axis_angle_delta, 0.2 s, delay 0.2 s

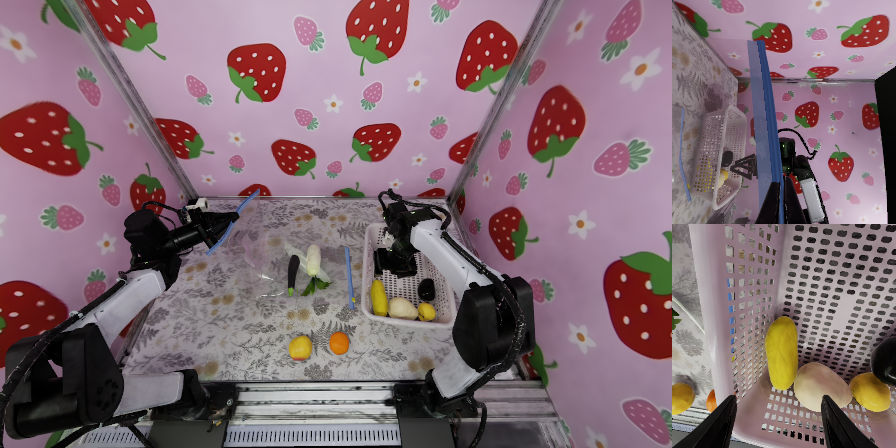R 297 -208 138, -1 14 -99, 2 -99 -14, 66. L 379 213 307, 56 -83 -1, 2 0 100, 3. Camera -51 -55 796, 64 0 -77, -1 -100 0

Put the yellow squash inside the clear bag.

right position: 0.1 0.2 -2.6; rotation: 0.25 0.96 -0.08 6.0; gripper: 6.6
left position: 0.0 0.0 0.0; gripper: 0.0
